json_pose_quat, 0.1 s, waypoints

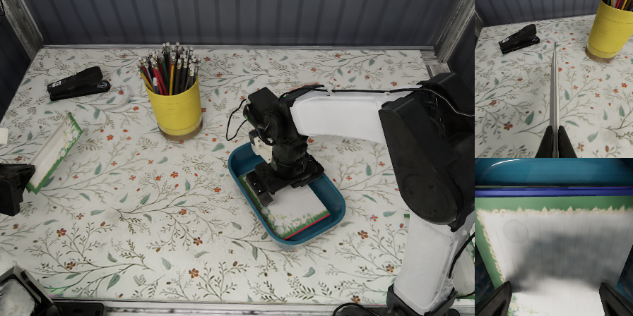R 259 -115 33, 0 -1 -100, 51 -86 0, 88. L 234 359 143, 83 -23 -50, -26 -97 1, 4. Camera -129 -41 704, 57 3 -82, 2 -100 -2
{"right": {"position": [0.259, -0.115, 0.033], "rotation": [0.002, 0.965, 0.262, -0.003], "gripper": 0.088}, "left": {"position": [0.234, 0.359, 0.143], "rotation": [0.068, 0.860, -0.111, 0.493], "gripper": 0.004}}

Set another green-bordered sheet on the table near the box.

{"right": {"position": [0.253, -0.119, 0.026], "rotation": [0.004, 0.964, 0.267, -0.010], "gripper": 0.089}, "left": {"position": [0.234, 0.358, 0.142], "rotation": [0.071, 0.861, -0.114, 0.491], "gripper": 0.000}}
